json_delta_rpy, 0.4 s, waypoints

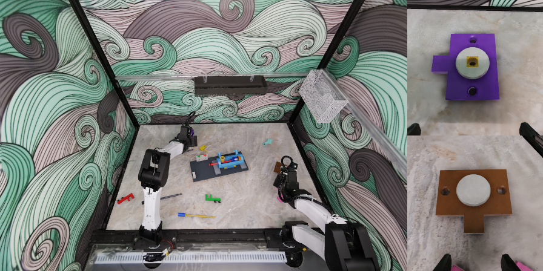R 270 -359 54, 62 -34 -70, -48 -88 0, 46. L 549 186 59, 71 3 -71, 5 -100 0, 92. Camera -114 61 905, 64 1 -77, -1 -100 -2

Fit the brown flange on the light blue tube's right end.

{"right": {"position": {"x": 21.1, "y": -10.2, "z": -27.5}, "rotation": {"roll": 0.0, "pitch": 0.2, "yaw": 0.2}, "grip": 0.48}}
